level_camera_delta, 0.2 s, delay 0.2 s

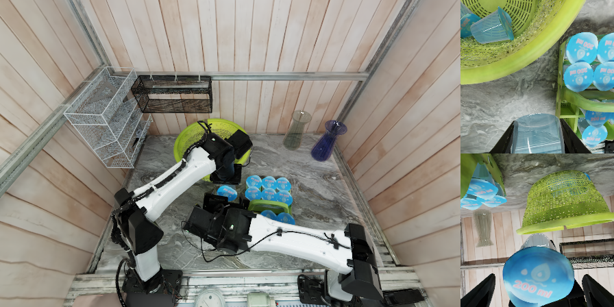R -12 564 286, 4 48 88, -99 -13 11, 90. L -7 588 354, 9 97 21, 99 -7 -11, 42. Camera 799, 0 77 64, 100 0 0

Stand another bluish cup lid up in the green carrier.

R500511504498499500501 L500500500500500500458
